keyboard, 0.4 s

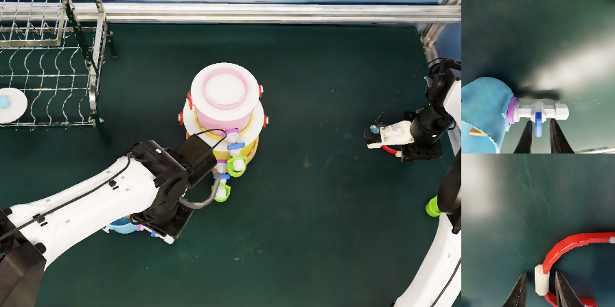R 428 851 418, 1 100 -2, 3 2 100, 31. L -94 803 237, -9 100 1, 88 8 -46, 19. Camera 866, 4 90 43, 100 -5 0

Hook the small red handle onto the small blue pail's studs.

L> d1 r12
